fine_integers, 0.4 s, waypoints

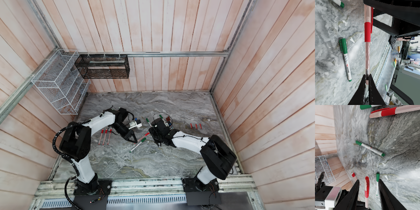R 299 -30 88, 53 44 -73, -57 -45 -69, 42. L 233 75 91, -38 -62 -69, -54 -45 71, 8. Camera -122 -56 889, 63 -2 -78, -3 -100 0
29870,-3012,8830,-21866,10418,-4070,4211,23337,7502,9111,21553,-8896,-1634,758

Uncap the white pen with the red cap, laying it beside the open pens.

30016,-2867,9002,-21813,10350,-4110,4236,23271,7623,9142,21629,-8954,-1529,0
